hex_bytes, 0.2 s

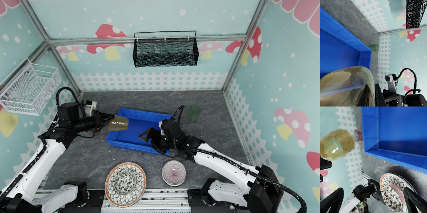R -66 671 335, -77 55 32, 54 83 -12, 92. L -238 607 428, 74 39 56, 44 -90 4, 6. Camera 880, -1 77 63, 100 1 0

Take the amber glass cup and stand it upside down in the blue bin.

9567A07ED92484A86802981B84A8627367DF79DFFF
